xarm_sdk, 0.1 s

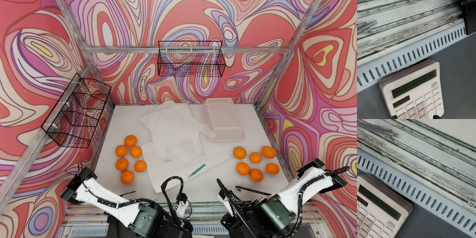R -46 -126 140, 11 35 -93, 42 -86 -28, 27. L -68 31 147, 8 -54 -84, -28 -82 50, 27. Camera -119 65 881, 63 -1 -77, -1 -100 0
right.set_servo_cartesian([-46.3, -125.6, 139.7, -163.5, -13.9, 21.9])
right.set_gripper_position(248)
left.set_servo_cartesian([-68.0, 31.4, 146.6, 149.2, -12.4, -11.4])
left.set_gripper_position(248)

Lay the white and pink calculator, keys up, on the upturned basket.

right.set_servo_cartesian([-124.3, -91.4, 130.8, -153.2, -17.9, 25.2])
right.set_gripper_position(251)
left.set_servo_cartesian([-125.7, 25.4, 125.7, 147.9, -11.2, -13.0])
left.set_gripper_position(252)
